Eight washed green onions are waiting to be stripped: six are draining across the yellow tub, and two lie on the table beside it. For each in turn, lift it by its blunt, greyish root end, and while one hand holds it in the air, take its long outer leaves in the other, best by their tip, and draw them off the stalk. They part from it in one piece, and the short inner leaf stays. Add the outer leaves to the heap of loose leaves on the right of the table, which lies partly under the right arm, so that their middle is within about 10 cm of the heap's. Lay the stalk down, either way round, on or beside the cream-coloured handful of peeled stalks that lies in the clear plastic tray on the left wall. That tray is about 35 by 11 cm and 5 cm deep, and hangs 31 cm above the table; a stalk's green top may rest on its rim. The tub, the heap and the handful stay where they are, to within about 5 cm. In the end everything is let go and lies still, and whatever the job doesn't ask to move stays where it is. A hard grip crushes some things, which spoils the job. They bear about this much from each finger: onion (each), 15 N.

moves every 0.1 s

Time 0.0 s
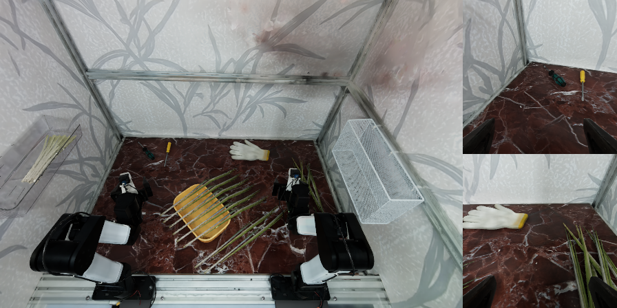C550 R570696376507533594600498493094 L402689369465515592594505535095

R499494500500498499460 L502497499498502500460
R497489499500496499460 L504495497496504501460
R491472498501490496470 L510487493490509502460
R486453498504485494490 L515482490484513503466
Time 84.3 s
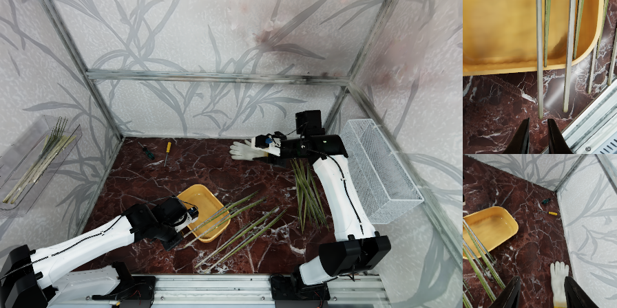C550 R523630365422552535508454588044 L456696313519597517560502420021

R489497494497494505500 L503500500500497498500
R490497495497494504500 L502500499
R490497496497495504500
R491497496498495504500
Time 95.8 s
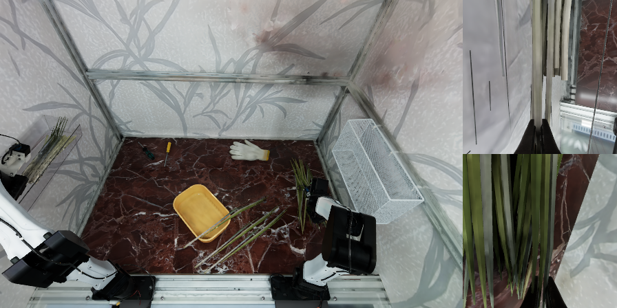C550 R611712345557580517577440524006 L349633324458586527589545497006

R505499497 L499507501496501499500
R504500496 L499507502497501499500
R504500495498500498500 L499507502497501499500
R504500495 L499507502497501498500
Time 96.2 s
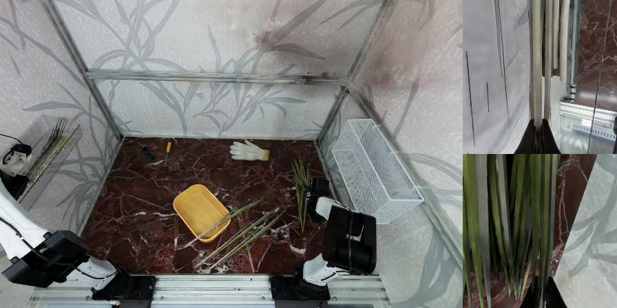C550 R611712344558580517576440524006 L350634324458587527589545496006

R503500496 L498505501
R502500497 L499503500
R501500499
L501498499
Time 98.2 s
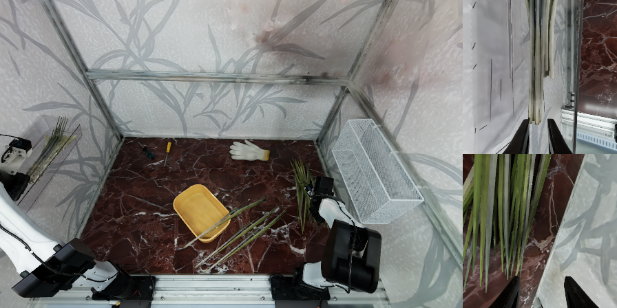C550 R609701344554581524576441528044 L359624324456579543586550497020

R456435512506472515500 L585490512526512490500
R446439509504469518500 L589511513520513483500
R435447508503465520500 L583530509511513482500
R427451508503462521500 L577538505504513483500
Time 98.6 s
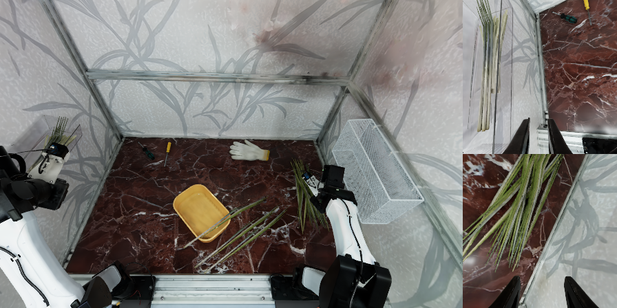C550 R597681349535583543573447543044 L389628325475574562590541487020

R422454508504461521500 L570547498496514487500
R419454508505460522500 L562552493491513491500
R418453508506460522500 L557556489487512495500
R418451507507460522500 L554558488486510496500
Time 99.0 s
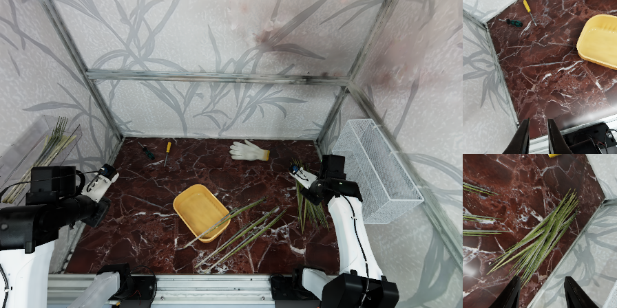C550 R577667354502583555563456564044 L414644320501582557585529457020

R417450506507460522500 L553558488486508497500
R417451506507460523500 L551559489486507498500
R418451505507460523500 L554557490487507498500
R418449504507460523500 L556557492488507497500
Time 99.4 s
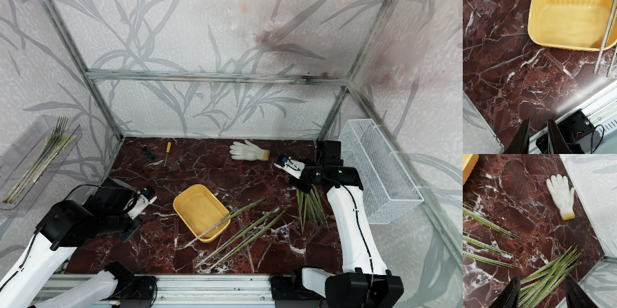C550 R556653359467576556544460580044 L433663314512592538573518434020

R420448502508461522500 L560558493487508496500
R422447500508461522500 L562559493487509496500
R429452497507465521500 L560556493489509494500
R436455496506467520500 L558554493491508493500
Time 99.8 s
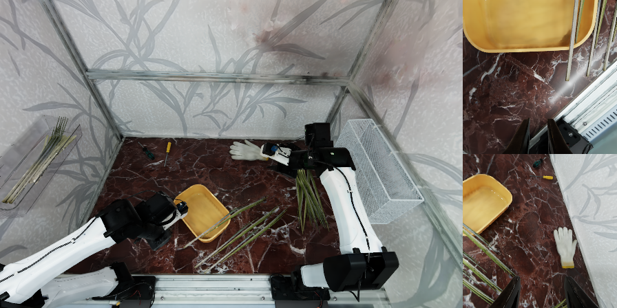C550 R536640364438564546523459588044 L451682310514597521562508422020

R447462493505472517500 L548545494495504493500
R455465492504476515500 L540539496497502494500
R465472490503481512500 L528529498499499494500
R473477489502485510500 L519522500499498496500
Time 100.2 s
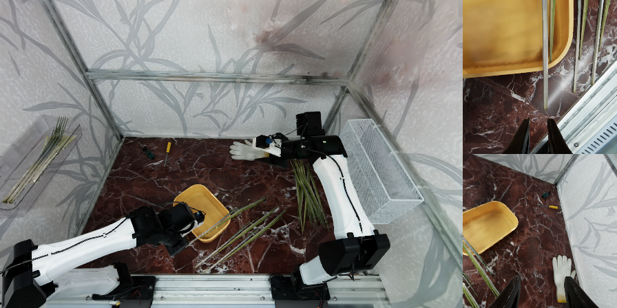C550 R525633366424555536511456589044 L462693309519597517558503419020

R481483488501489507500 L510514500500497497500
R486487489500492506500 L505510499499498498500
R488489489500493505500 L500508497
R489490490500494505500 L498507497
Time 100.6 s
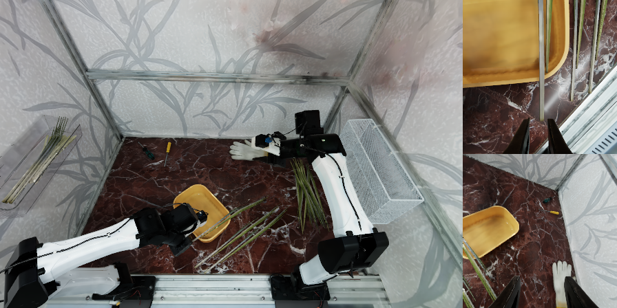C550 R523632366422553534509456589044 L465695310522596518559502419020

R489490490500494505500 L497507496
R489490490500494504500 L497508496
R491491492500495504500 L497506496
R495493495500497503500 L498504498
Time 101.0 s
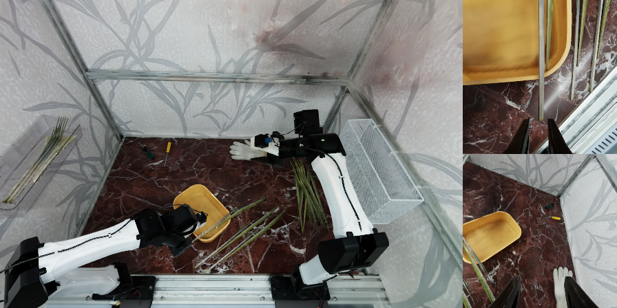C550 R521630364419550531507456590044 L464696309521596517560501420020

R498497497
hold
hold
hold
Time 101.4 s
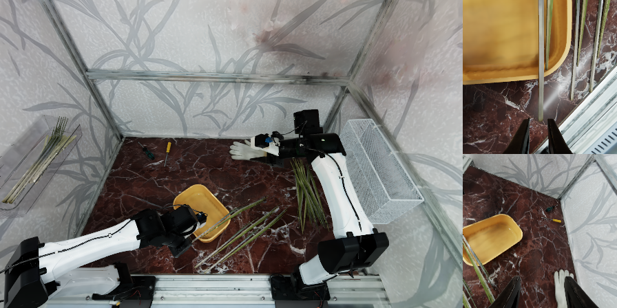C550 R520630363418549529506457590044 L464696309521596517560501420020

hold
L502506501
L503513501
L506524503
L509531505
